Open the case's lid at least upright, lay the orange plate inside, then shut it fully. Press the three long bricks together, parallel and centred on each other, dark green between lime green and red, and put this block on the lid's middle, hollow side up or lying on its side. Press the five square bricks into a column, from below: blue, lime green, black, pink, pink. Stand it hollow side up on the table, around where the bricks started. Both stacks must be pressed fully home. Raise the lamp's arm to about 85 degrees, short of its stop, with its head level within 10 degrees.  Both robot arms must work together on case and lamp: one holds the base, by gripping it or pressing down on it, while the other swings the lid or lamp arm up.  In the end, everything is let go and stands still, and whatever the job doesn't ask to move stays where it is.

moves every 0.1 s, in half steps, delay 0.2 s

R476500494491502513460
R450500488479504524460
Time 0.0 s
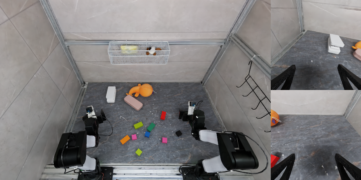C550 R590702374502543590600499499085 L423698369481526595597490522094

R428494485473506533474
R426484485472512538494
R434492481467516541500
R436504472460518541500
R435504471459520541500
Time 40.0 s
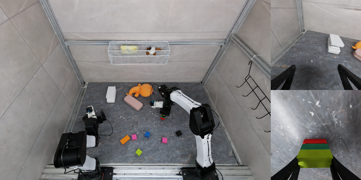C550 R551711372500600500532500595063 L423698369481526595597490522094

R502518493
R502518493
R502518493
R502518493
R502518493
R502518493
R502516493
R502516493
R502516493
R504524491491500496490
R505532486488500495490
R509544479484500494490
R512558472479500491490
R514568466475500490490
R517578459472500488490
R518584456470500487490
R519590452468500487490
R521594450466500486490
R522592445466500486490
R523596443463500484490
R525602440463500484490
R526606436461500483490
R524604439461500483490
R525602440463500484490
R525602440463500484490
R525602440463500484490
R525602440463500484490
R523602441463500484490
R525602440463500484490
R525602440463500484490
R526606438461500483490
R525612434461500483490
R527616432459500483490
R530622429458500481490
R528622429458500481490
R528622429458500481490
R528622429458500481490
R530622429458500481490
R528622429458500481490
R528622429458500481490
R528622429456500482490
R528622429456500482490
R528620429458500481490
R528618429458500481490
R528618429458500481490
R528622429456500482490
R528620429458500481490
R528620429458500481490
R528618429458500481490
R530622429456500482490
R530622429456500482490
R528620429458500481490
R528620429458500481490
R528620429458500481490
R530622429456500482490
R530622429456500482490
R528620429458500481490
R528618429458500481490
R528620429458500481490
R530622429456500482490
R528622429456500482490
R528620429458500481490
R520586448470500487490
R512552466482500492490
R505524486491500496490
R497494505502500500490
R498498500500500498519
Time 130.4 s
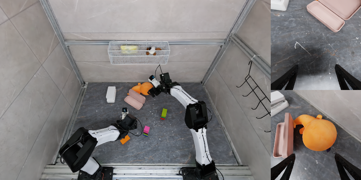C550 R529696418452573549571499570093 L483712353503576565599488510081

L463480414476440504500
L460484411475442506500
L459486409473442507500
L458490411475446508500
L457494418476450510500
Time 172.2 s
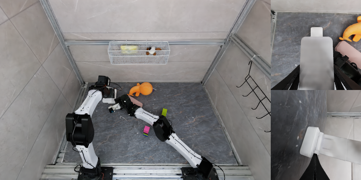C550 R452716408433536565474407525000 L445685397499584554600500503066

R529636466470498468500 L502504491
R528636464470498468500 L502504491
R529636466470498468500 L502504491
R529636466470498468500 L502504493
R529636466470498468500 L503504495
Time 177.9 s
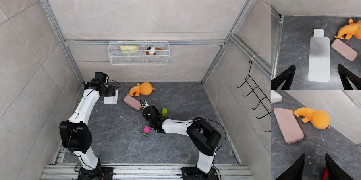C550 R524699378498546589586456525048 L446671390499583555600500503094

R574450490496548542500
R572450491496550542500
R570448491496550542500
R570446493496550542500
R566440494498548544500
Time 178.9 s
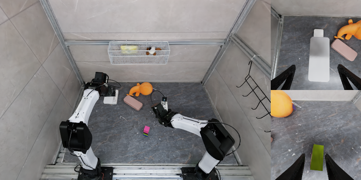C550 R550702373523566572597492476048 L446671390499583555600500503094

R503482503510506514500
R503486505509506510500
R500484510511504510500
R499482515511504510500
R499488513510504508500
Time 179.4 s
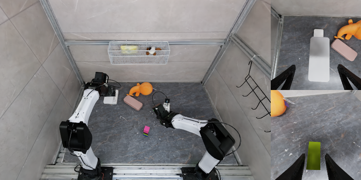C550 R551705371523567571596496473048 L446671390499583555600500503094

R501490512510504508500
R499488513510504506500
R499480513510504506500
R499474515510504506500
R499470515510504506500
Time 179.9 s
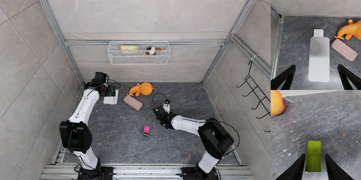C550 R551708371523567571596497473048 L446671390499583555600500503094

R499470513508504506500
R501472512508504506500
R501472512508504506500
R498472511507502504500
R496472509507502504500
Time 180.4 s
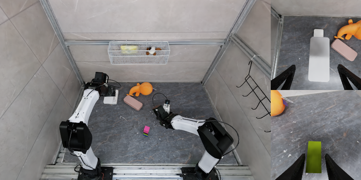C550 R551708372523566571596498472048 L446671390499583555600500503094

R494474510507500504500
R496478507507500502500
R499486504
R500494502
hold
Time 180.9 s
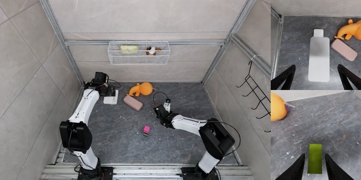C550 R550705373522565573596501471048 L446671390499583555600500503094

hold
R500510502
R501520504500502500500
R503528503
R504532499
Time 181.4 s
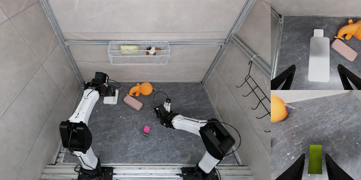C550 R550704374521564574596502471048 L446671390499583555600500503094

R505540497495502497500
R509550494493504496500
R511556493492504494500
R510558491490504494500
R512558491492504494500
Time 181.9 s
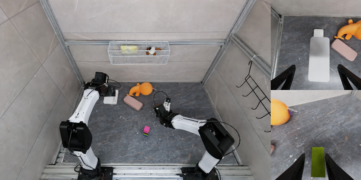C550 R550704375521562575595504470048 L446671390499583555600500503094

R512550489492502494500
R512546489492502494500
R513542486490502494500
R513542486490502494500
R513544486490502494500
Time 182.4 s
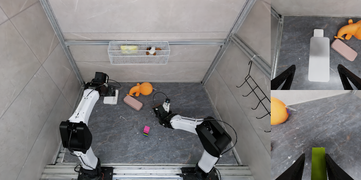C550 R549706376522562576595504469048 L446671390499583555600500503094

R513544486490502494500
R511538487490502494500
R508522490493500498500
R503506495
R501504498
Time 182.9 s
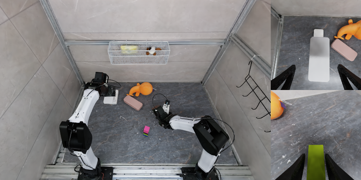C550 R551711374524564573595501468048 L446671390499583555600500503094

R500500498
hold
hold
R498500499500500500460
R498500499500500500460
R498500499500500500470
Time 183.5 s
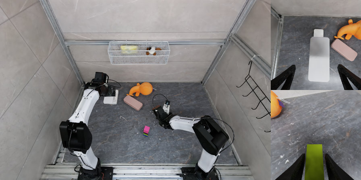C550 R551712374524564573595500468030 L446671390499583555600500503094

R498500499500498500470
R498500499500498500470
R494468501498496500490
R488438503498494500490
R465402515494482501490
R440372531495470503490
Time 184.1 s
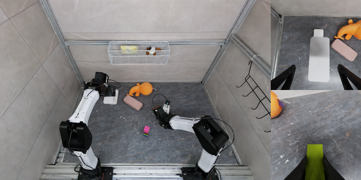C550 R552711373525566571595499468031 L446671390499583555600500503094

R422380542495460503490
R420408536494452501490
R443450518493460498490
R439472519493456496490
R425478529495452497490
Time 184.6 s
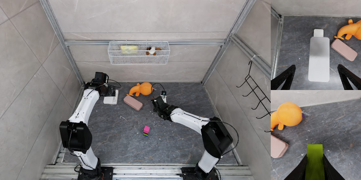C550 R539693380507568573599501489031 L446671390499583555600500503094

R407478541500446500490
R402484546502444501490
R400486547504442501490
R399482549507442504490
R396474554508442506490
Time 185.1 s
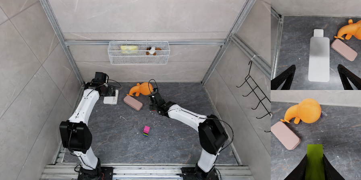C550 R525693385487572568598500518031 L446671390499583555600500503094

R398472554510442508490
R398472554510440508490
R401476549508440506490
R400482547510440506490
R403490542509440504490
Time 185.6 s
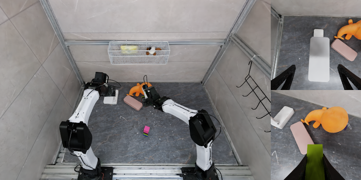C550 R508692394464570561587502548031 L446671390499583555600500503094

R413506533509444504490
R426514526509450504490
R439516521509458504490
R455506517509466504490
R463500515512474505490
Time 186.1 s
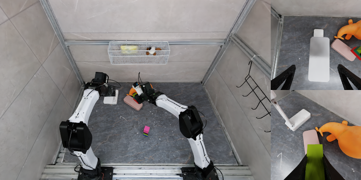C550 R495697400448569550571502570031 L446671390499583555600500503094

R469496516512478507490
R471498517512482507490
R472498521512484507490
R472494521513486509490
R475490523513488509490
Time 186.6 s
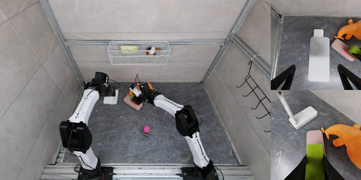C550 R492701399444569546564501576031 L446671390499583555600500503094

R473488523513488509490
R475486525513488509490
R479484522513490509490
R482480519513492509490
R484480518510492508490
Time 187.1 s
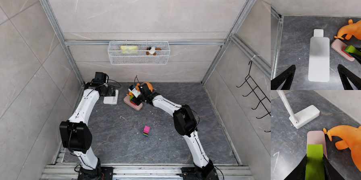C550 R490703400442568545562501579031 L446671390499583555600500503094

R485482516510494508490
R485484516510494508490
R487484514508494506490
R490488511505496505490
R495490505
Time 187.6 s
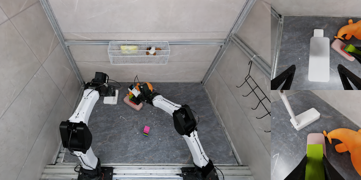C550 R489702402439565545560500580031 L446671390499583555600500503094

R498496500
hold
hold
hold
R502506500
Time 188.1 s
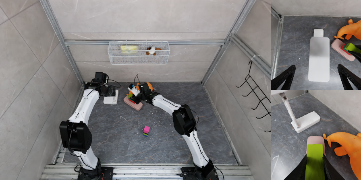C550 R488701403438564546559500581031 L446671390499583555600500503094

R502512501
R502518501
R502524501
R504532501
R506532499
R505530497
R507526494
R507524494
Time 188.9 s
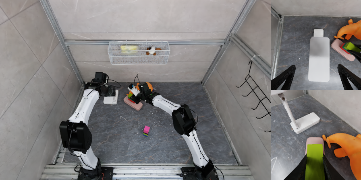C550 R488701404437562547559499580031 L446671390499583555600500503094

R507526494
R507526494
R505522495
R503516495
R501508498
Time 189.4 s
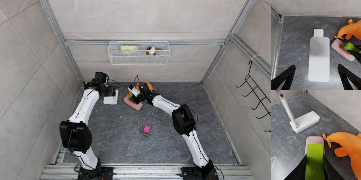C550 R488703404438563546559500580031 L446671390499583555600500503094

R501508498
R501508498
R501508498
R501506498
R501506498
R501506498
R501506498
R501506498
R501506498
R501506498
R501506498
R501506498
R501506498
R501506498
R501506498
R501502498500500498514
R501500498500500498513
R501500498500500498512
R499488502
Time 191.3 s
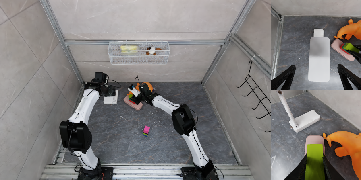C550 R489706403439565545560500580042 L446671390499583555600500503094

R499462504
R499442504505500505500
R500426502505500505500
R500408502508500506500
R508384498510500508500
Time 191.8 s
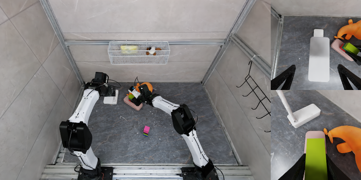C550 R490709401441569542560502580043 L446671390499583555600500503094

R514360497513500509500
R509358502515500513500
R515354501517500512500
R519364495515498511500
R517388494513498509500
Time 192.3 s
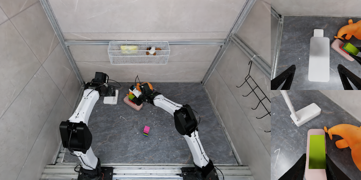C550 R492700400441569543560501580043 L446671390499583555600500503094

R511408495510498508500
R503424497508498508500
R501436498508498508500
R500432500509498510500
R499430502511498510500
